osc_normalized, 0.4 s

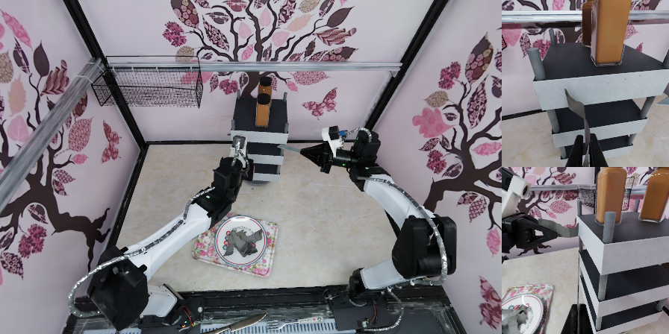R 386 -156 313, 35 93 -8, 93 -36 -2, 2. L 390 48 319, 94 -31 -15, -32 -95 -1, 6. Camera -112 80 870, 62 -7 -78, -9 -100 2

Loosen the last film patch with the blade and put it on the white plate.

[-0.034, -0.224, -0.192, 0.017, 0.106, -0.042, 1.00, -0.186, 0.040, -0.117, 0.140, 0.202, -0.095, 1.00]
